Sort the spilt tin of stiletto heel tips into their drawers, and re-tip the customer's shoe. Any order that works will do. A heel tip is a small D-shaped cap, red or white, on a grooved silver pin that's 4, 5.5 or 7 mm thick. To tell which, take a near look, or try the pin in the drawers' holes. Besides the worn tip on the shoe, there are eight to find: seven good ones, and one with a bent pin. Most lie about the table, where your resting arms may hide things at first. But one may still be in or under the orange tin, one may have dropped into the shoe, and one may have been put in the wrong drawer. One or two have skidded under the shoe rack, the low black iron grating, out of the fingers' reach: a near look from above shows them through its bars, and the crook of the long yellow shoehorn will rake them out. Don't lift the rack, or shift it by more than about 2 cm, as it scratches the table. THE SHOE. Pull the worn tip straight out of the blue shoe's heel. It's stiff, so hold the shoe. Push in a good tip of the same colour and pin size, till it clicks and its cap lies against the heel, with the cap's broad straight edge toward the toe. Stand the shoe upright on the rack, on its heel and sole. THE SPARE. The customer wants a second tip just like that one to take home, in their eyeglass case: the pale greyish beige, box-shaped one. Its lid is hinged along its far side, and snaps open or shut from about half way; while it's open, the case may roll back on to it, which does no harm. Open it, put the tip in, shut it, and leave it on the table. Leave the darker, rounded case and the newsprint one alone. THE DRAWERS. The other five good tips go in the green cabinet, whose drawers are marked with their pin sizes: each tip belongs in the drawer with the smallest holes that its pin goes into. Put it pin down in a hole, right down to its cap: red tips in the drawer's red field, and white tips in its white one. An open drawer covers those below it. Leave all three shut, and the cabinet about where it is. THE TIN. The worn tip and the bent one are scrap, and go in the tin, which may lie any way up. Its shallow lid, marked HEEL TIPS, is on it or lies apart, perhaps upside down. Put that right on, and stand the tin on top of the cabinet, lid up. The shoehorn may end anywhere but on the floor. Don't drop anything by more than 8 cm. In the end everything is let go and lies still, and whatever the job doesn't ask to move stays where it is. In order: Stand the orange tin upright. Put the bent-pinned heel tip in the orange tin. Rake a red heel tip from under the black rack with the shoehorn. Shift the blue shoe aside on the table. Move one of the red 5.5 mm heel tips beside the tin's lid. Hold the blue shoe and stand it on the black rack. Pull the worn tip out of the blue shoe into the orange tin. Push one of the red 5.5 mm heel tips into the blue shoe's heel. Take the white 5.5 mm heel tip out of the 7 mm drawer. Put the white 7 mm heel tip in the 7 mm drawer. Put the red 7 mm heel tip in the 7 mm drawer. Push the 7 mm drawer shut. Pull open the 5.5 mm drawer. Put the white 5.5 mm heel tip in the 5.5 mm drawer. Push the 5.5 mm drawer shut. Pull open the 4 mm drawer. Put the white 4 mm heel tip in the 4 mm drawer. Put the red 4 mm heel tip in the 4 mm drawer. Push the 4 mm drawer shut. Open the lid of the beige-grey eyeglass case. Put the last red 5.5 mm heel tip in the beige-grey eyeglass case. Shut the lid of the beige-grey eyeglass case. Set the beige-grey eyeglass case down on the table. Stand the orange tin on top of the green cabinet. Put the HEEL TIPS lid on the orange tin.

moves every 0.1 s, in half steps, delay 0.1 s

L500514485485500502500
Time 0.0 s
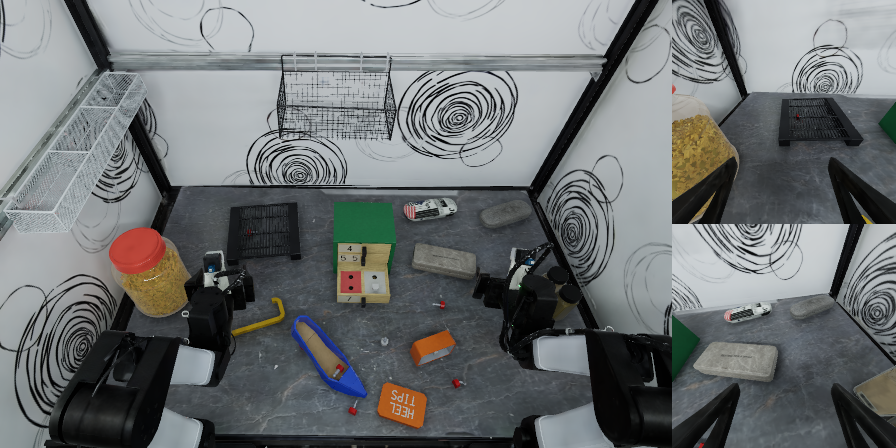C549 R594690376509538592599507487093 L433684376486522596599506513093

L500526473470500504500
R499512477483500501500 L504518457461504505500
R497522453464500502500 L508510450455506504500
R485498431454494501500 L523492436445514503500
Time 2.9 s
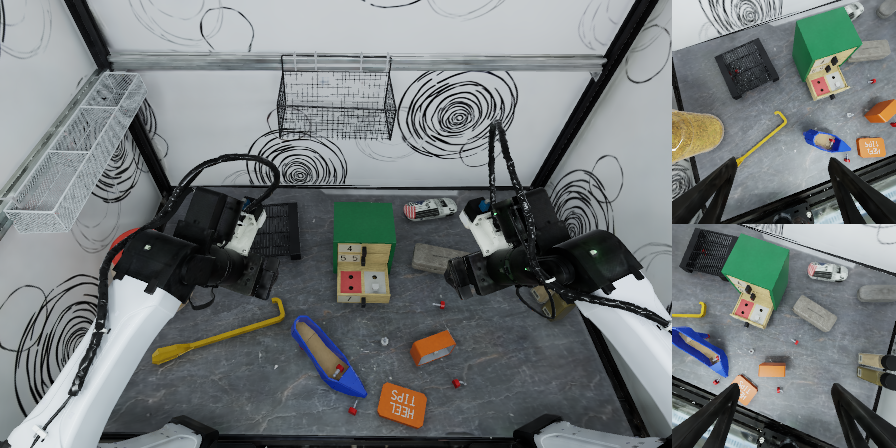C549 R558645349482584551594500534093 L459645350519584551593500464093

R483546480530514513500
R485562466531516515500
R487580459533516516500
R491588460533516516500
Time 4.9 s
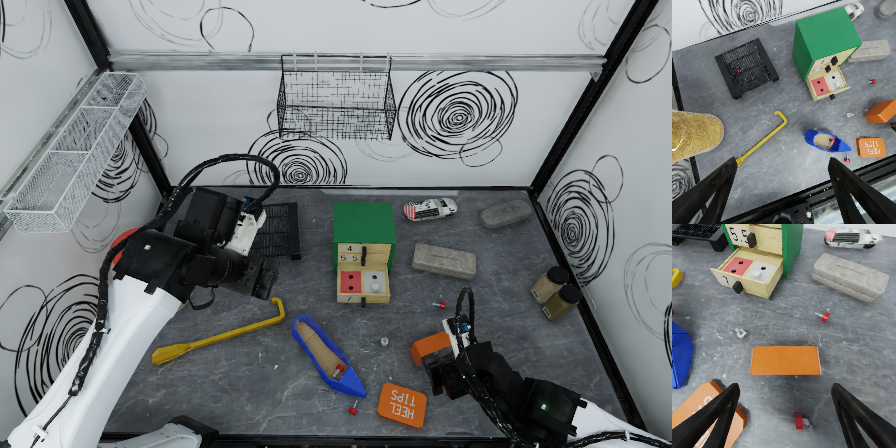C549 R553695330476567570595500532093 L459645350519584551593500464093

hold
hold
hold
R485504516507498506500
R468504537511494512500
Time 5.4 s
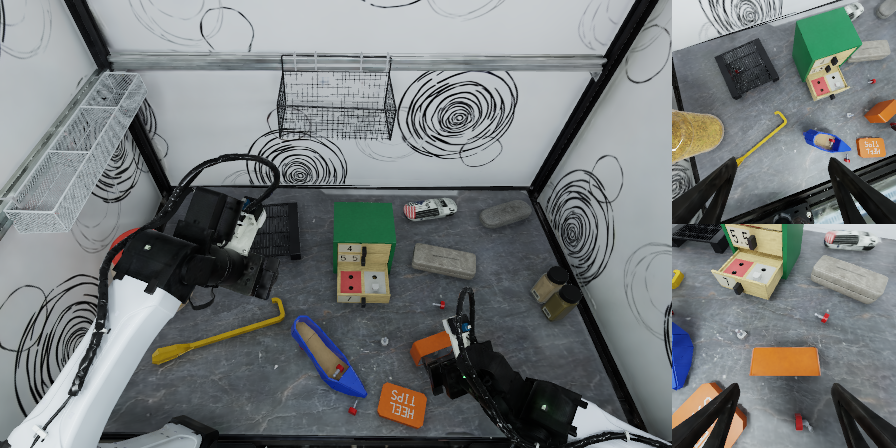C549 R553695331475566571595500533093 L459645350519584551593500464093

R470518539508496509500
R473520534505496506500
R476516524504494507500
R482514520504496507500
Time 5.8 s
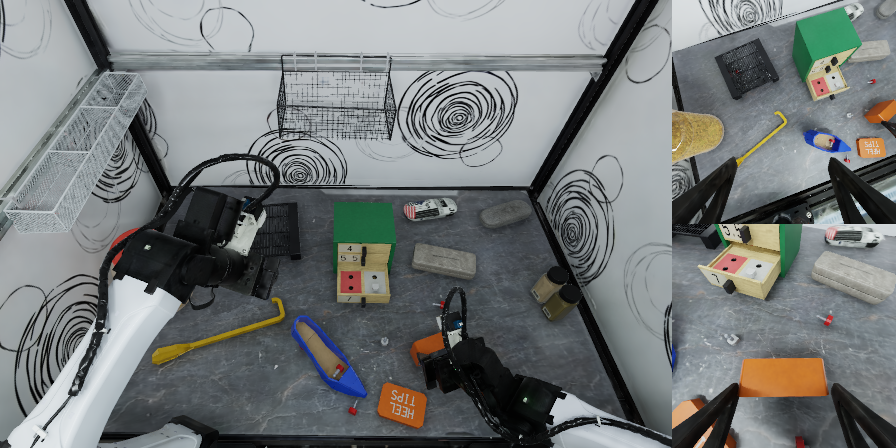C549 R552700335477566572595499532093 L459645350519584551593500464093

R485512514501496504500
R486512511
R490512505498496501500
R496514501496498501500
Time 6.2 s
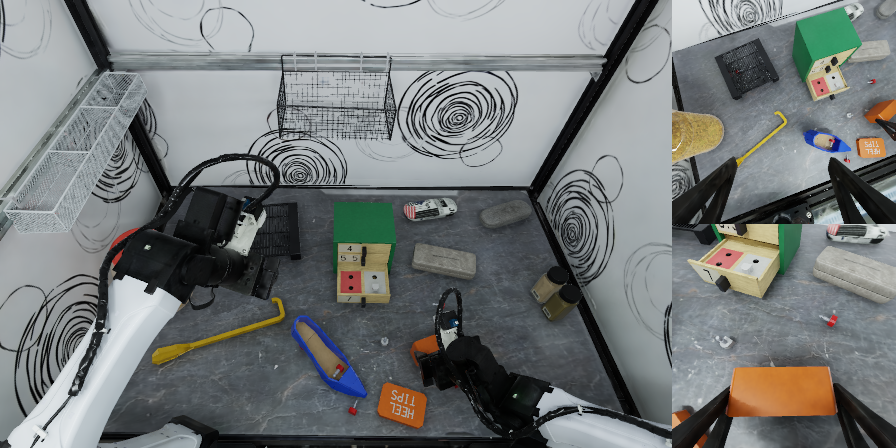C549 R552704337477566571595498532093 L459645350519584551593500464093

R494508498
R494504498
R495504496
R495504496
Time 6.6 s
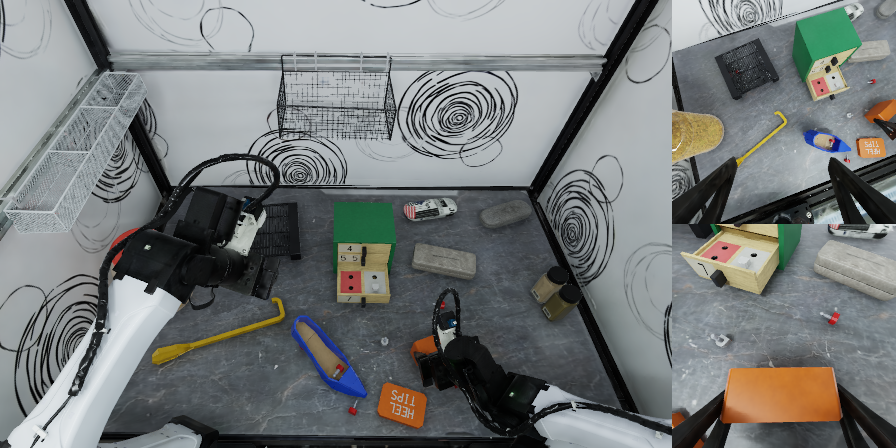C549 R552705337478567571595498532093 L459645350519584551593500464093

R495502496
R495504496
R495504496
R497502497
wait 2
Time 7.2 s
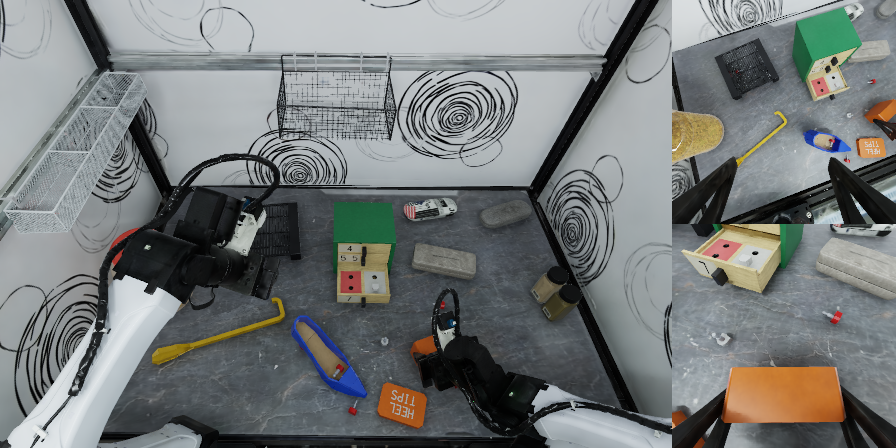C549 R552705337477568570595498532093 L459645350519584551593500464093

hold
hold
R500500500500500500494
R500500500500500500494
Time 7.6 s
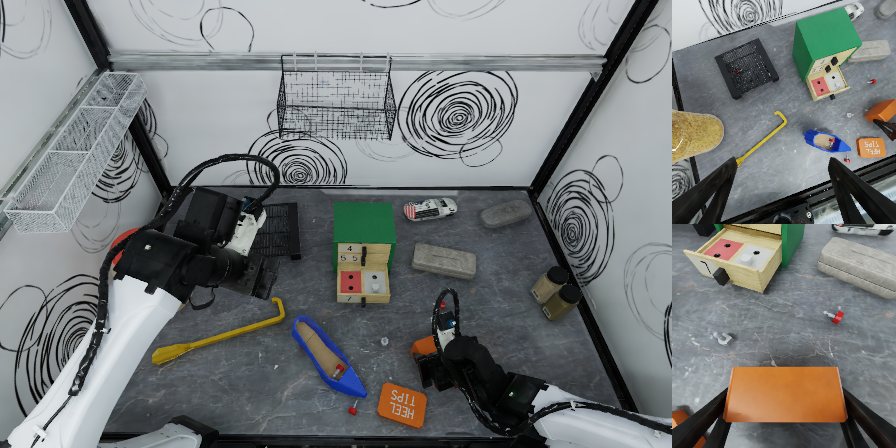C549 R551705337477568570594499533092 L459645350519584551593500464093

R500500500500500500488
R500500500500500500488
R500500500500500500488
R500500500500500500494
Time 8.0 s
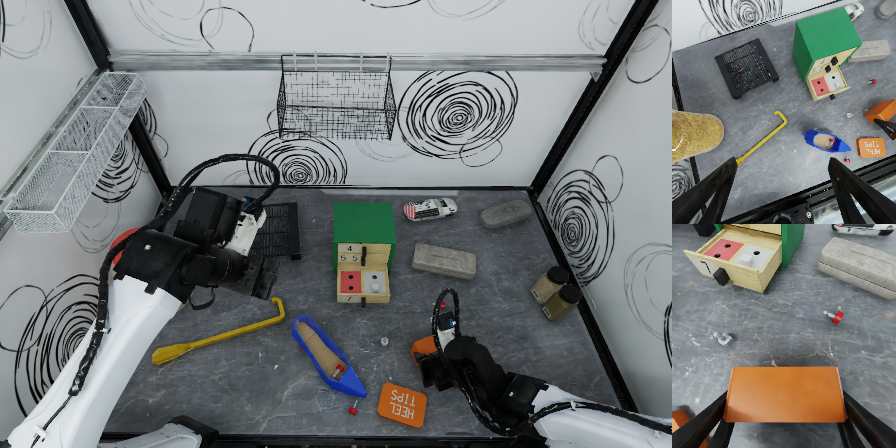C549 R551705337477568570594499533088 L459645350519584551593500464093

R500500500500500500494
R504488493493492494494
R507476483487484488504
R507458498490474491500
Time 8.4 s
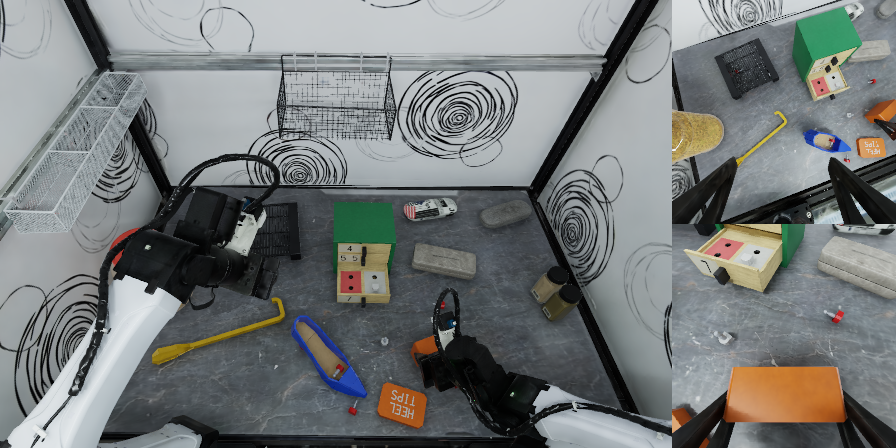C549 R552705336476569569594499534088 L459645350519584551593500464093

R501442517497468497500
R509450532502466501500
R513460535504460499500
R521470535505458497500
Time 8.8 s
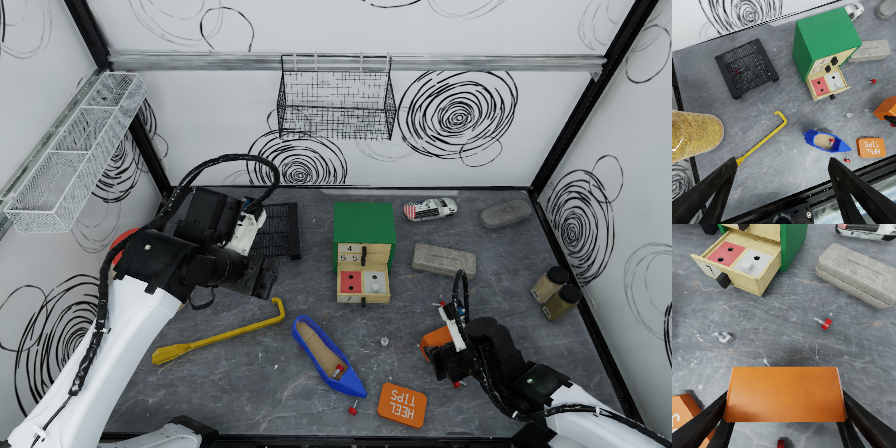C549 R557700339472572564592499540088 L459645350519584551593500464093

R524470538505456497500
R529468542505454497500
R536470542505452497500
R547466553507452496500
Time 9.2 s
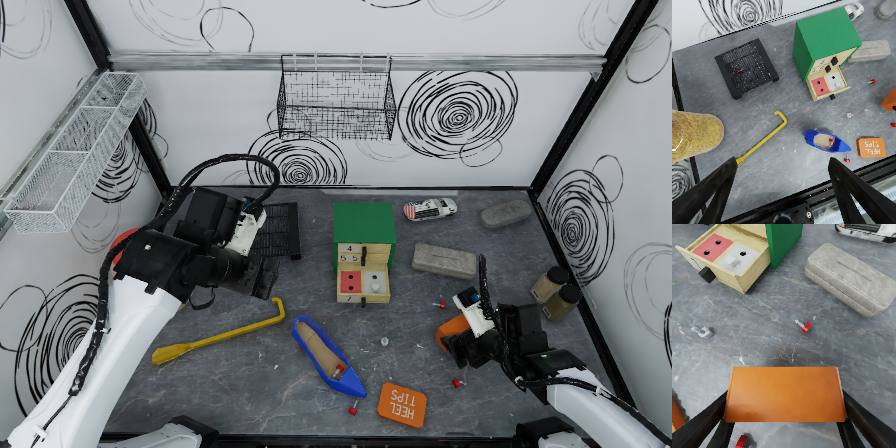C549 R566699345468575558587499549088 L459645350519584551593500464093

R557460563509452496500
R561458583523458500500
R562458595534464506500
R538478576545472515500
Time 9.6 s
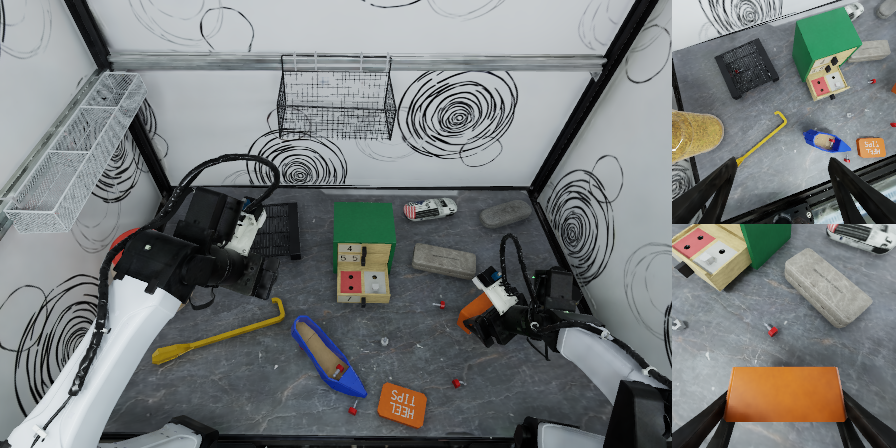C549 R580697356463575554581498558088 L459645350519584551593500464093

R519490562553480524500
R501492532552482528500
R495492511548484529500
R494478505548484527500
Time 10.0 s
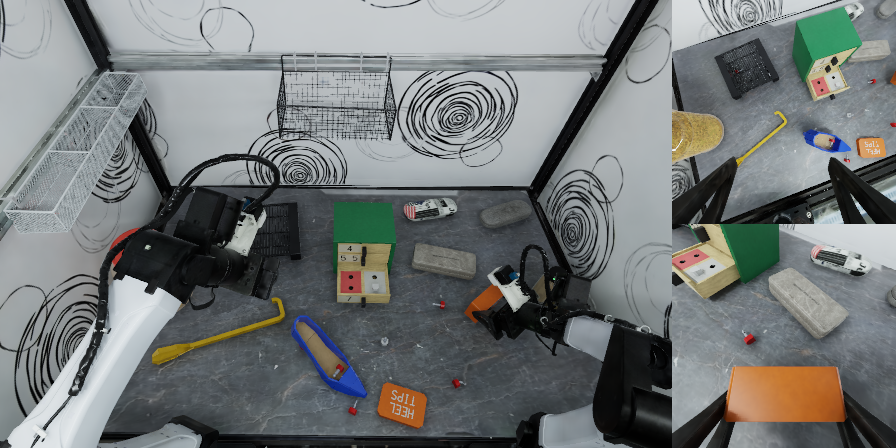C549 R586701361454562564579497561088 L459645350519584551593500464093

R497466503549486525500
R497462503551486523500
R498460499550486523500
R499464498548486522500
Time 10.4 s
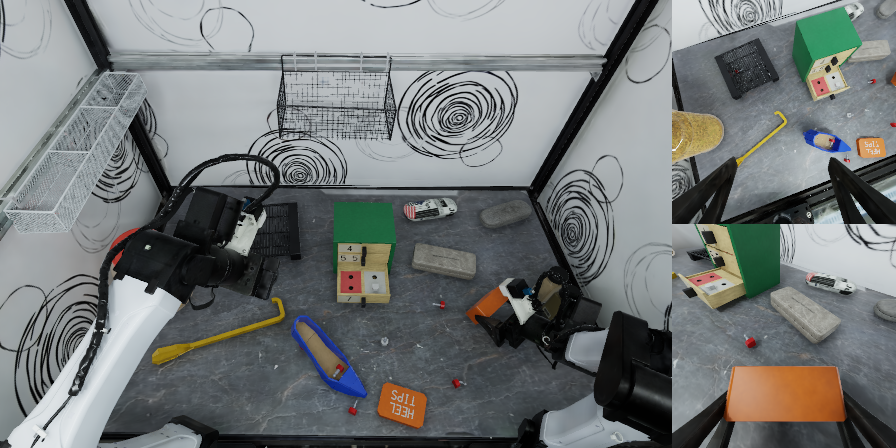C549 R587701360447544573579495561088 L459645350519584551593500464093

R501464496546486522500
R500470494540488520500
R498474491535488516500
R493488488521492514500
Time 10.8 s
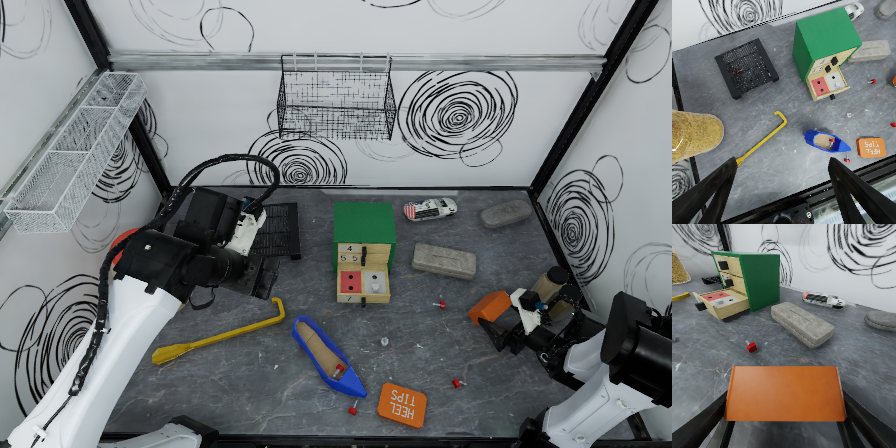C549 R589701358443527578580496560088 L459645350519584551593500464093

R492504485510494515500
R491502487505494512500
R494498492504494507500
R495488496507494504500
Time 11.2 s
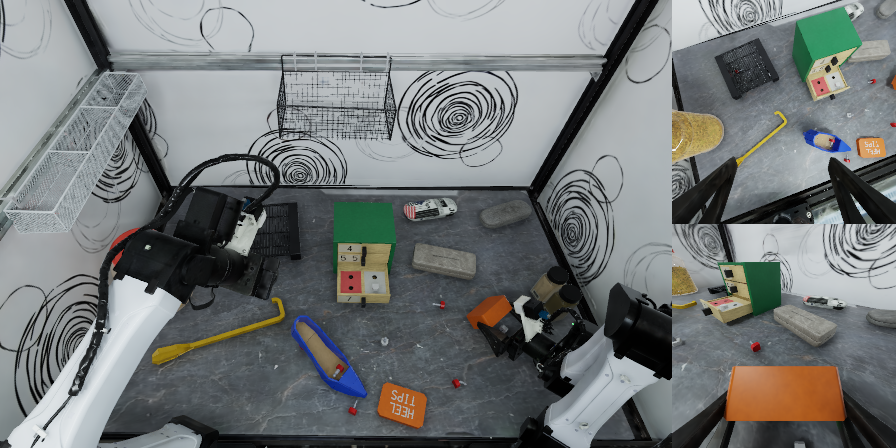C549 R588703357442521578580499560088 L459645350519584551593500464093

R495490496505494504500
R495492494505494504500
R493496494503494505500
R495498494501494504500
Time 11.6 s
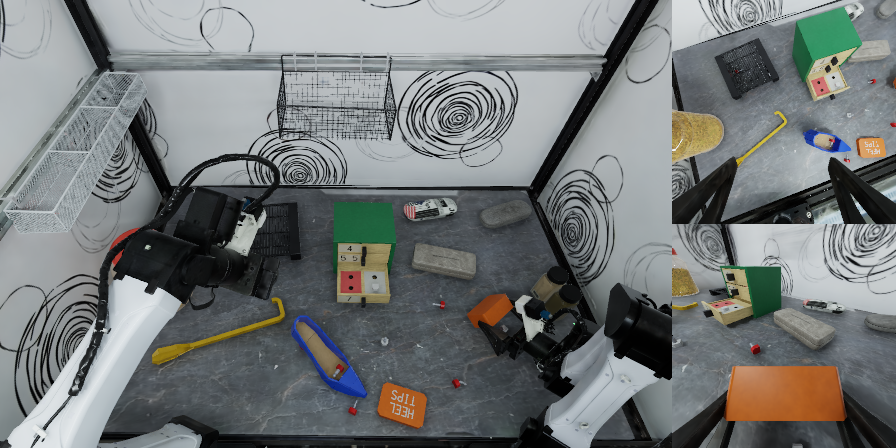C549 R589702357441519578580498560088 L459645350519584551593500464093

R495500496
hold
hold
hold
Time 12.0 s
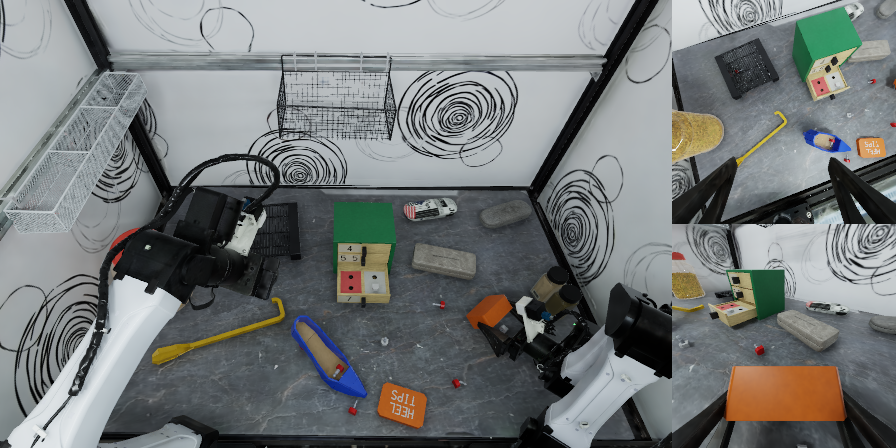C549 R588702356439518577578500562088 L459645350519584551593500464093

hold
hold
hold
hold
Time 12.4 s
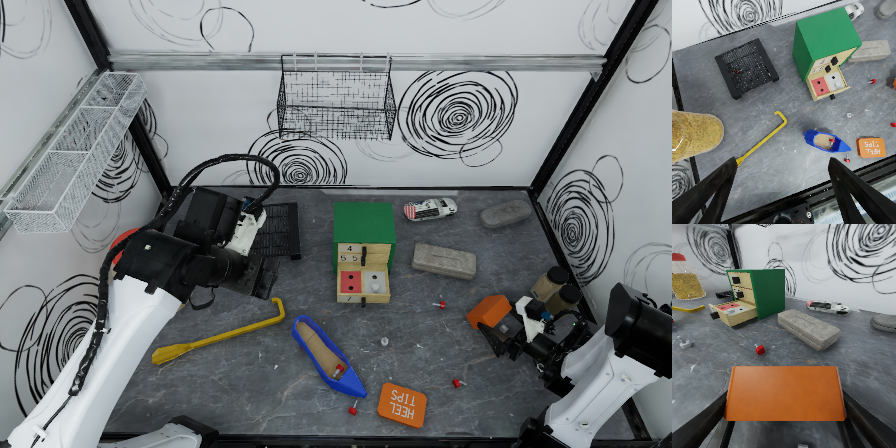C549 R588702356439518577578500562088 L459645350519584551593500464093

hold
R497500497494502500500
R493500496484502504500
R491490495482502503500
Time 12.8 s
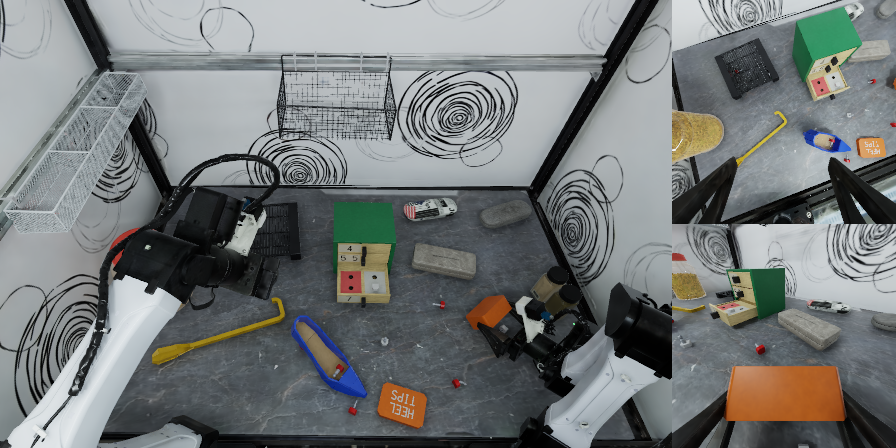C549 R588702356438518577578502562088 L459645350519584551593500464093

R492486498483502501500
R493482502484502497500
R493482504484502497500
R495474509493500494500
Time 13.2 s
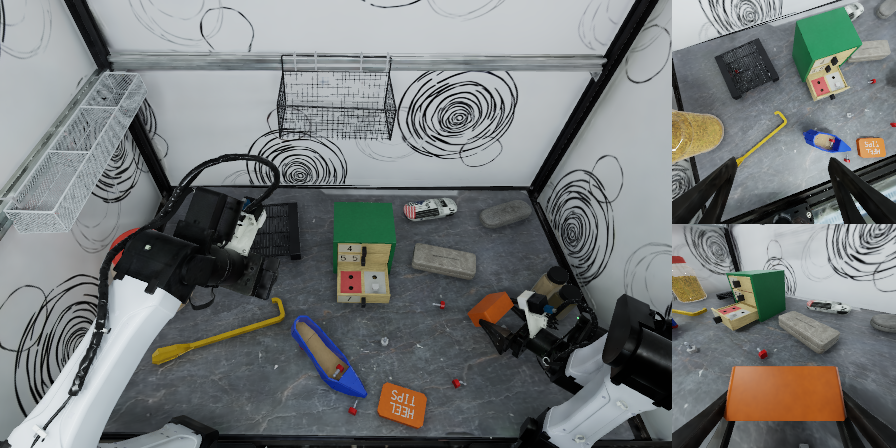C549 R587697356439522576578503562088 L459645350519584551593500464093

R499468512500500492500
R499480510500500494500
R500490508
R498500506
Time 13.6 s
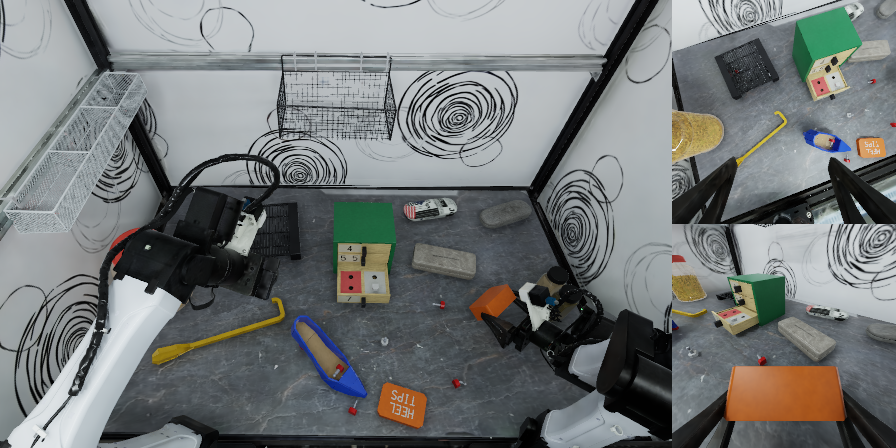C549 R587692357439523576578500563088 L459645350519584551593500464093

R498502506
R498500506
R500500506
R502498507
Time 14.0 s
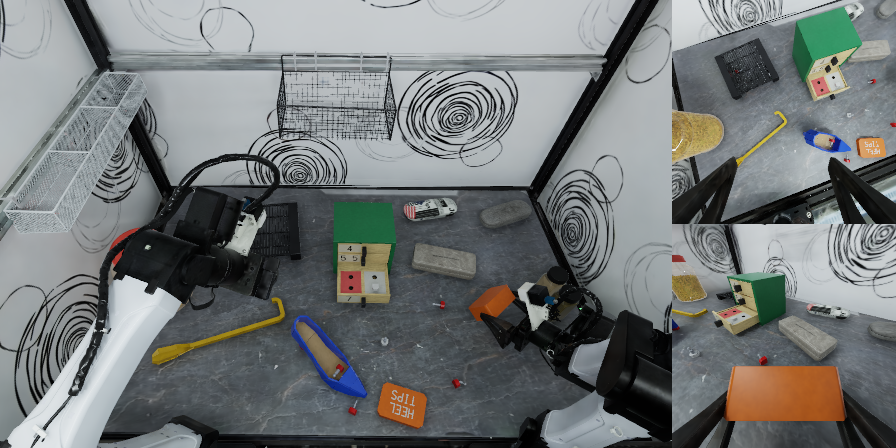C549 R587693357439524575578501563088 L459645350519584551593500464093

R503496505
R501496502
hold
hold
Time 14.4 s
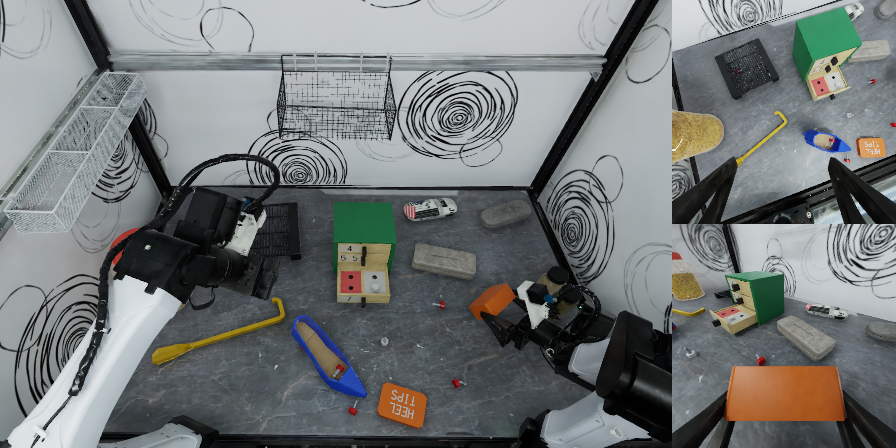C549 R587692358440525576578500562088 L459645350519584551593500464093

hold
hold
R485506481467504521500
R472510461434510541500
R458494452405516555500
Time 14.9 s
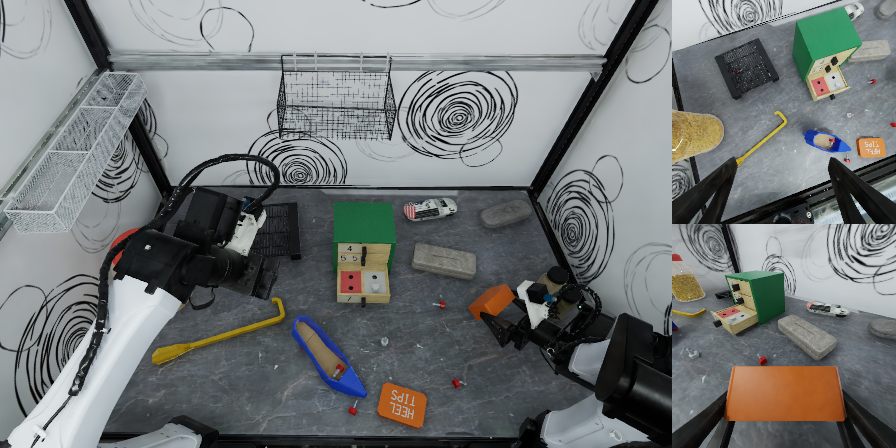C549 R586692357439527575579506562088 L459645350519584551593500464093

R451486448384520562500
R448488451378522560500
R451494452376526553500
R454506451376528545500
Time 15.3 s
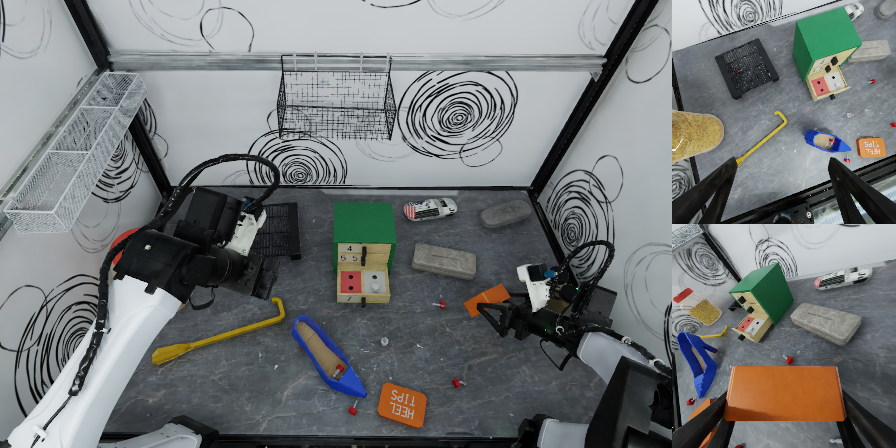C549 R580685355436543564576545546088 L459645350519584551593500464093

R456506452377530535500
R459508455380532525500
R461514455380532519500
R465520454381534509500
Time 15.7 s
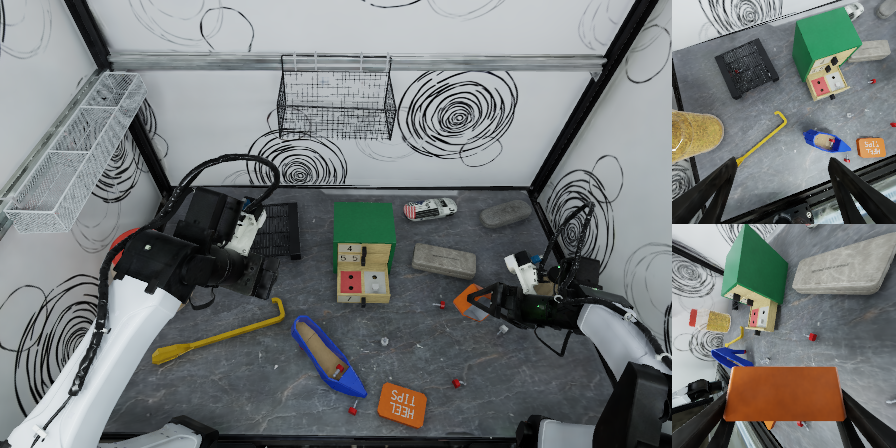C549 R573682352434562542571570507088 L459645350519584551593500464093

R467522455383534501500
R467524455386534491500
R469526457390534484500
R470532460395534473500
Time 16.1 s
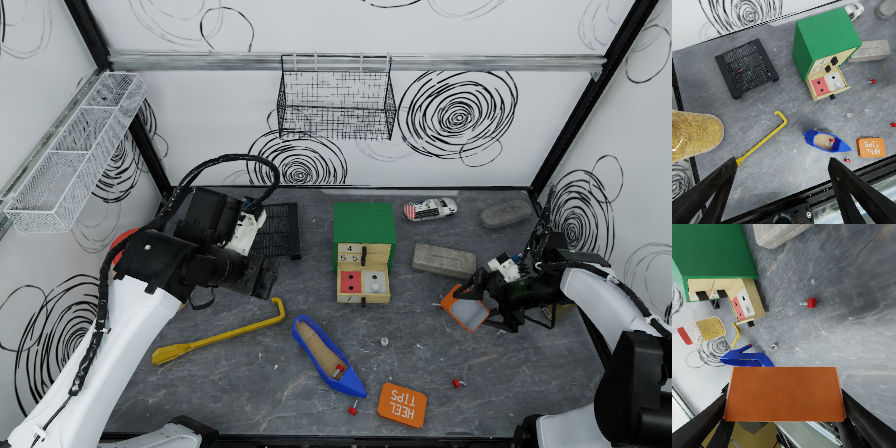C549 R566683350438577514569563465088 L459645350519584551593500464093

R472536461401532469500
R474544467413528464500
R477550472421524462500
R480564477436518462500
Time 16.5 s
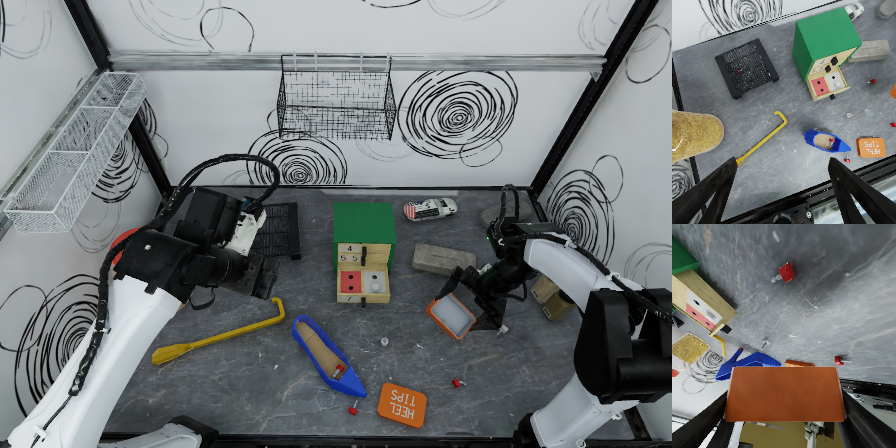C549 R559688348449585486571532438088 L459645350519584551593500464093

R480572482448514466500
R489574482462510474500
R495572488473506484500
R503564490484504491500
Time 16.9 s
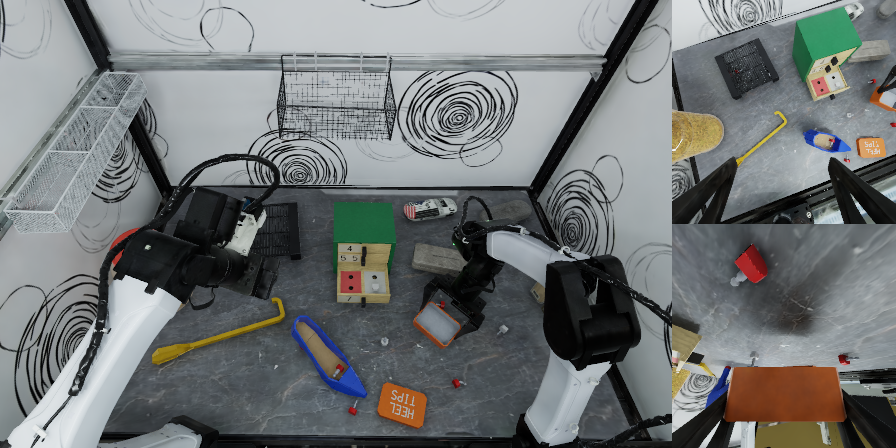C549 R554699348460586469572509431088 L459645350519584551593500464093

R506560487487502494500
R509552476483502493500
R510546465479502494500
R510532465479502494500
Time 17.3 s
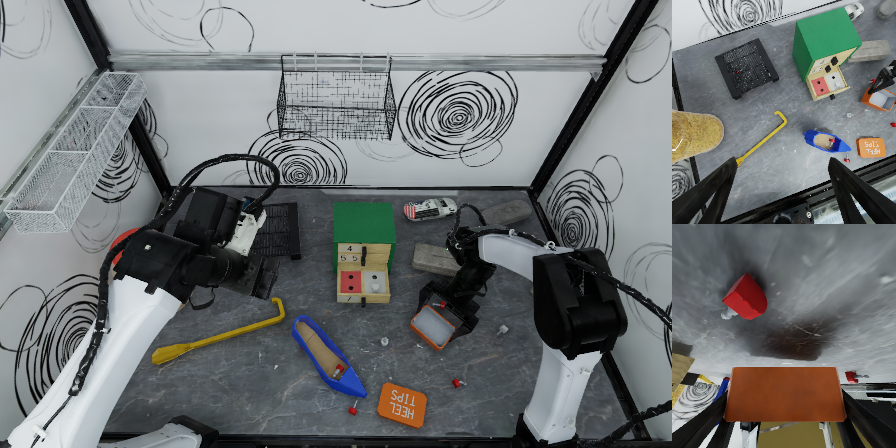C549 R554706349460586469571508430088 L459645350519584551593500464093

R510524465481502494500
R510516467483502493500
R510516467483502493500
R510514467483502495500
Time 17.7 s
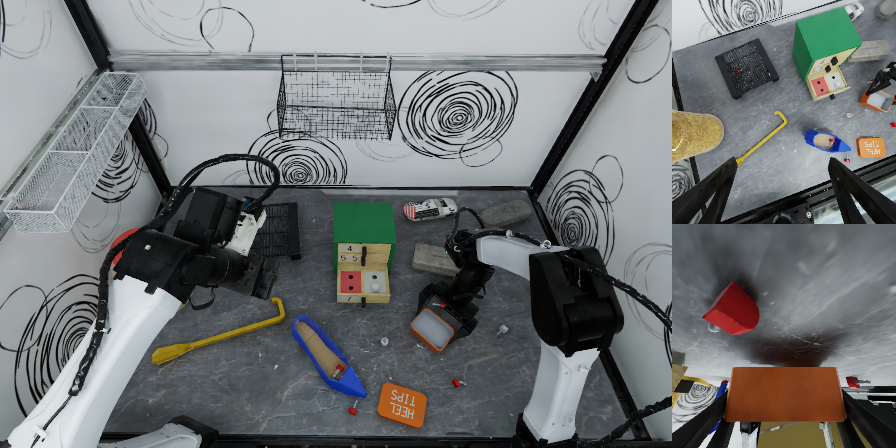C549 R554707349460586468571507430088 L459645350519584551593500464093

R510514467483500495500
R509514469485500495500
R507512475487500494500
R507510483491500495500
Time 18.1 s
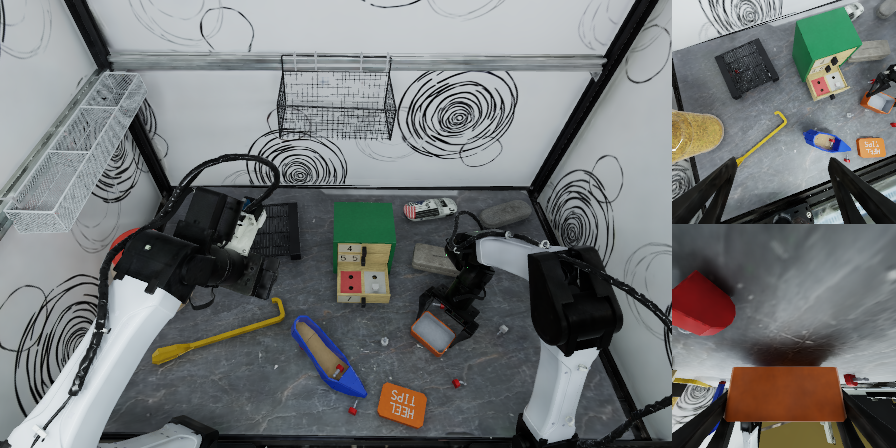C549 R554708346461585465570503429088 L459645350519584551593500464093

R504506493
R502504499
R502504501
R503504503
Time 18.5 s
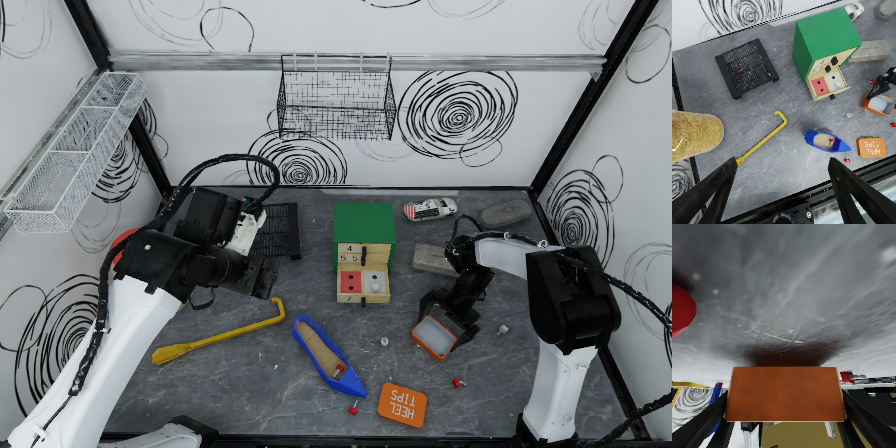C549 R554708345461584462570500429088 L459645350519584551593500464093

R501504502
R501504502
R503504503
R503504503
R501504502
R501502502
R501502502
R501502502501498498514
R501502502501498498506
R501500502502498501505
R494488505503502505500
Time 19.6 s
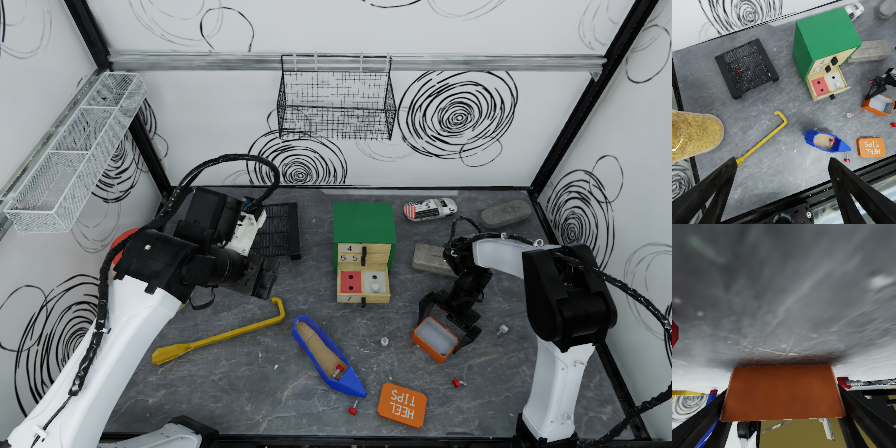C549 R556711344465585460571497430092 L459645350519584551593500464093

R493484504504502507500
R493484504504504507500
R493484504504504507500
R493484504502502507500
R505456497496498505500
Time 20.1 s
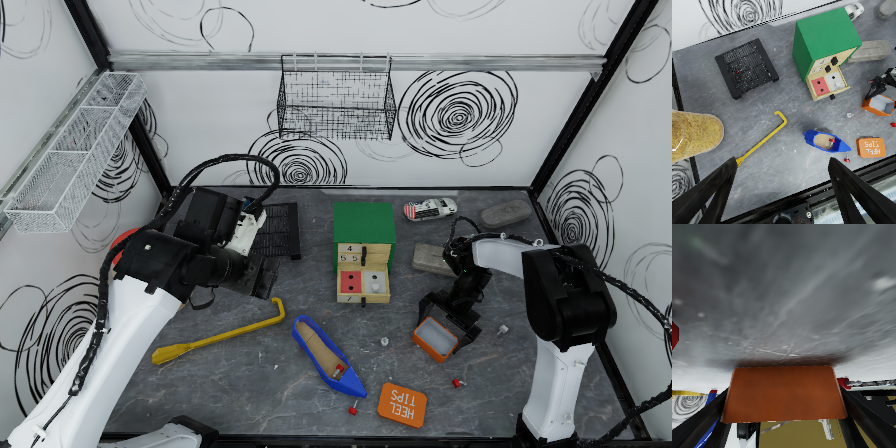C549 R555710345464585461571498430092 L459645350519584551593500464093

R520430489489494501500
R532414499499482502494
R536412506509470505494
R536428498525438507488
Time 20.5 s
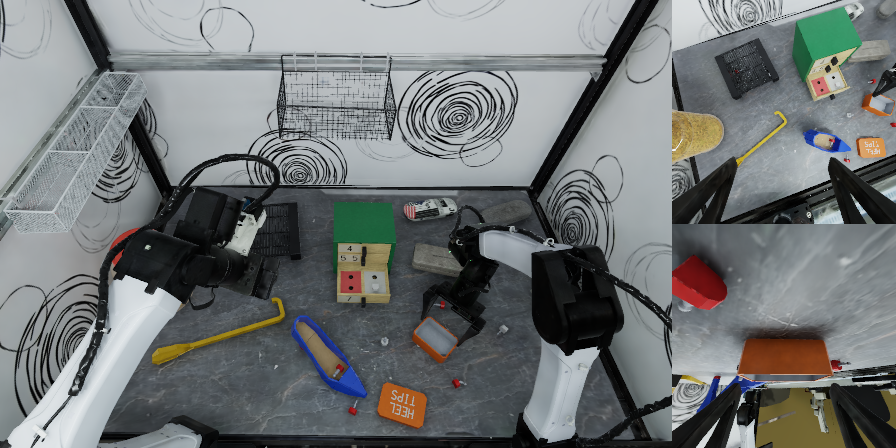C549 R557702346463584461574501433089 L459645350519584551593500464093

R533446489535412508488
R528462477543392510488
R524472474547380512488
R519482464543374510488
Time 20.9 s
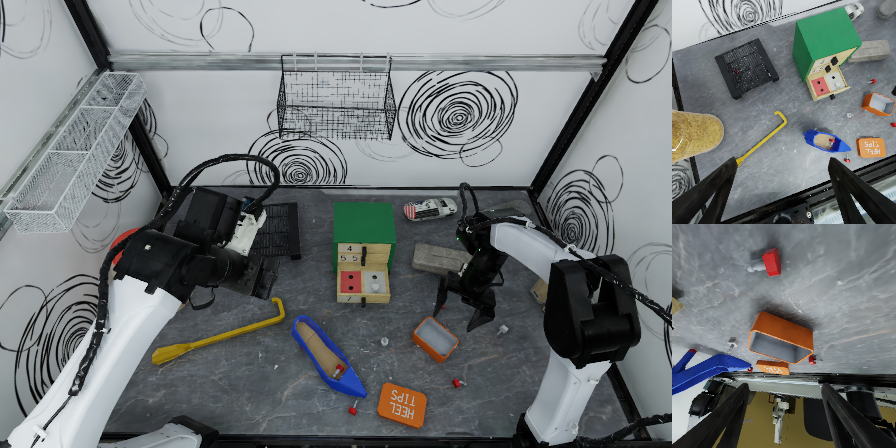C549 R560693346472590466593517467072 L459645350519584551593500464093

R518492459540372507488
R520498462538372505488
R518500468538372505488
R517502472536372504488
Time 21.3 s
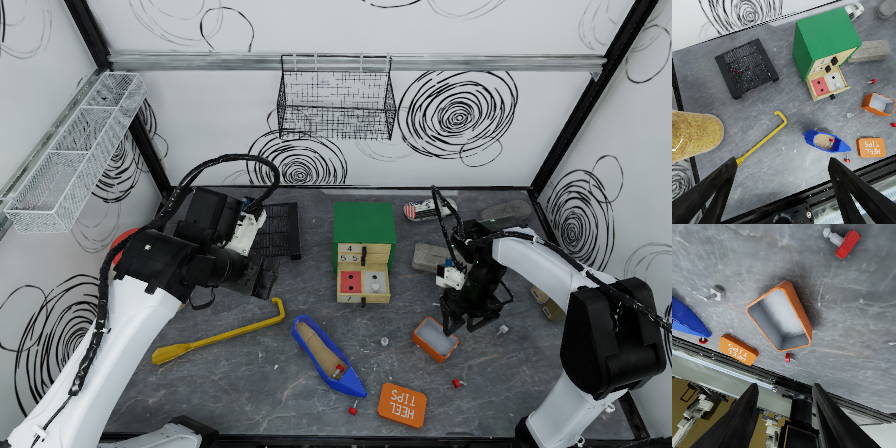C549 R561690338486595471592523531054 L459645350519584551593500464093

R514504475535372502488
R512506474532372499488
R510508474530372496492
R509512476529374494500
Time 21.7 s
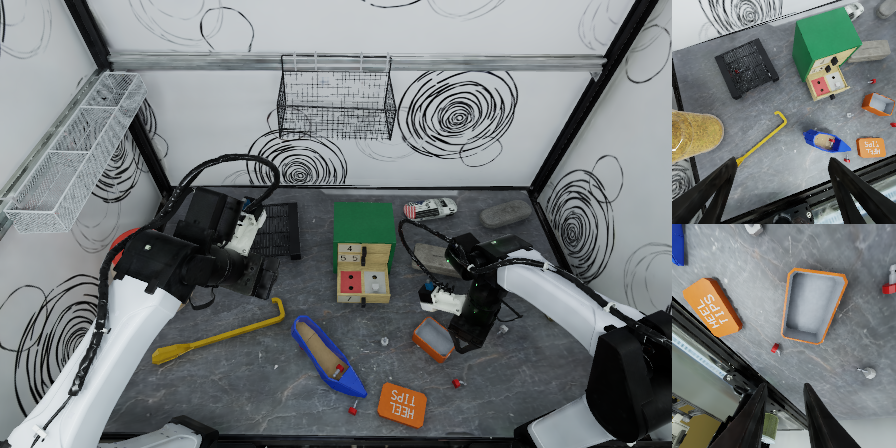C549 R562689331497598482555516582037 L459645350519584551593500464093

R507514475527376493500
R504520478526386491500
R501526482526394491500
R501536482517424492500
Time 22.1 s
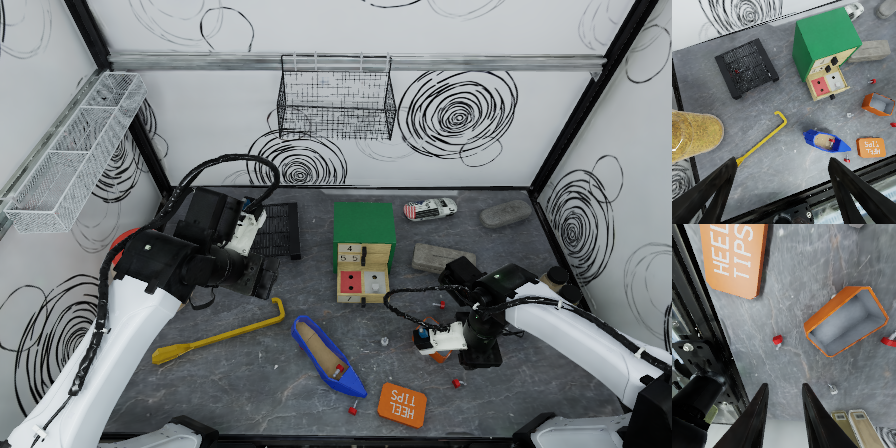C549 R563691323505600496498504600035 L459645350519584551593500464093

R502542480509450492500
R500530494504474493500
R499518504504486495500
R499506512507494498500
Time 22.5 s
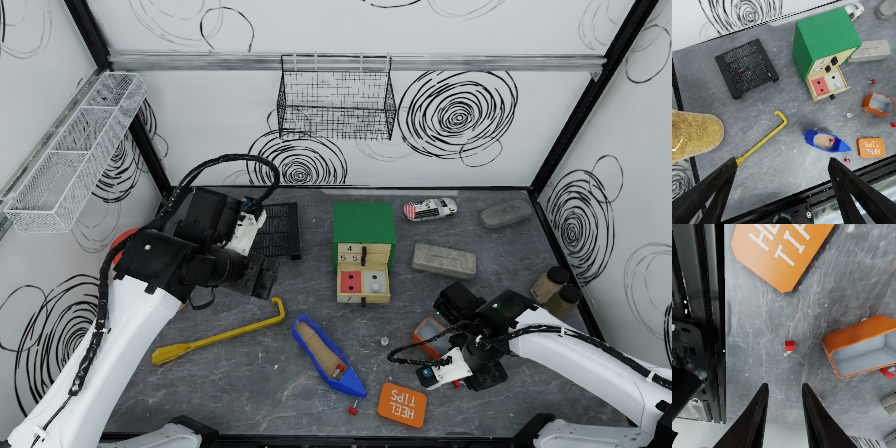C549 R563696318508600501471502596035 L459645350519584551593500464093

R499506510
R502506507
R502504507
R501504504
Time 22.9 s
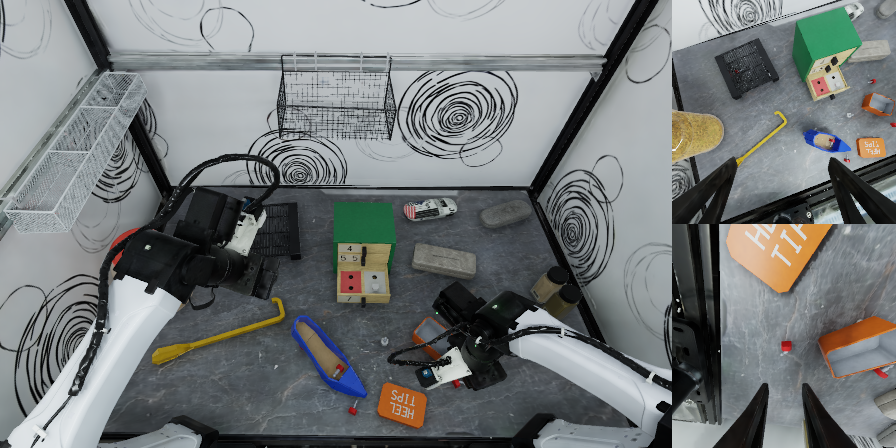C549 R563696319508600503470500595035 L459645350519584551593500464093

R501504502
hold
hold
hold
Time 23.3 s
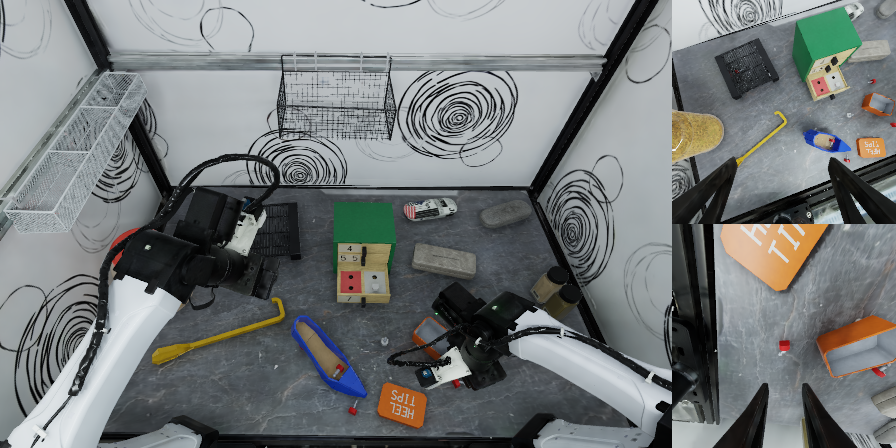C549 R563696320508600504469499595035 L459645350519584551593500464093

hold
R493522510504500501500
R483544522510500501500
R484558518508498500500
R485558514506498500500
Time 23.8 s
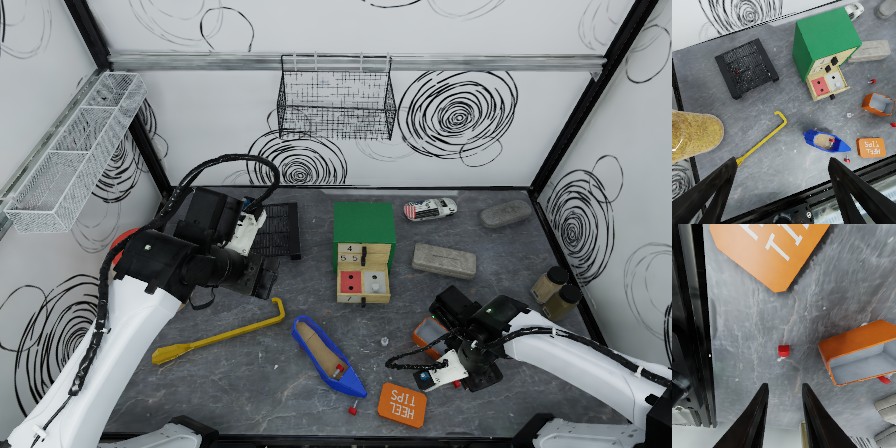C549 R562701320510599504468499595035 L459645350519584551593500464093

R488548513506500500500
R489542509506500500500
R492534506504500499500
R494528505502500499500
